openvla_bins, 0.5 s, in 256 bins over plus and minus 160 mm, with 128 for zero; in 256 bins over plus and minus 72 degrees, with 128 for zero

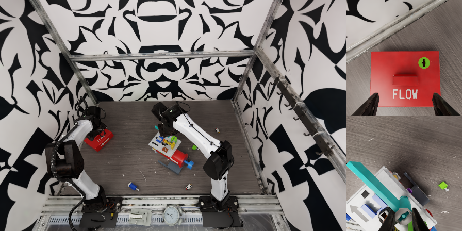R -28 96 825, -7 39 92, 96 -22 16, 21. L -492 109 965, -40 34 85, 54 -67 52, 71. Camera 921, -2 -62 -78

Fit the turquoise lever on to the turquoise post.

128 132 133 128 128 128 0 128 128 128 128 128 128 203
